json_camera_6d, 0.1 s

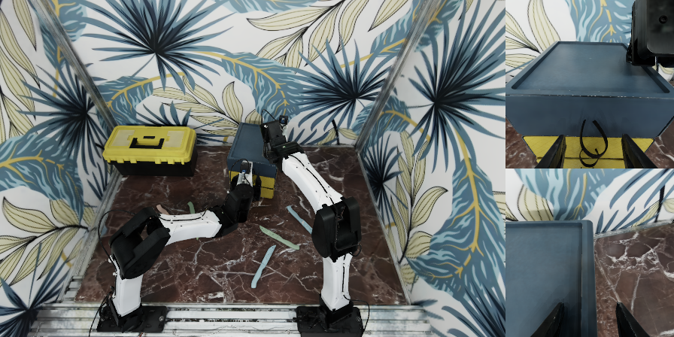R 99 -79 926, 16 -19 97, 98 18 -12, 48. L -8 23 896, 20 -65 73, 98 14 -15, 52. Camera 920, 1 -61 -79
{"right": {"position": [0.099, -0.079, 0.926], "rotation": [0.153, -0.964, -0.219, 0.976, 0.183, -0.122], "gripper": 0.048}, "left": {"position": [-0.008, 0.023, 0.896], "rotation": [0.007, -0.748, -0.664, 0.979, 0.139, -0.147], "gripper": 0.052}}

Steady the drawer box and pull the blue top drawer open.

{"right": {"position": [0.098, -0.073, 0.935], "rotation": [0.142, -0.970, -0.199, 0.979, 0.167, -0.115], "gripper": 0.028}, "left": {"position": [-0.005, 0.018, 0.911], "rotation": [0.042, -0.752, -0.657, 0.978, 0.167, -0.128], "gripper": 0.032}}
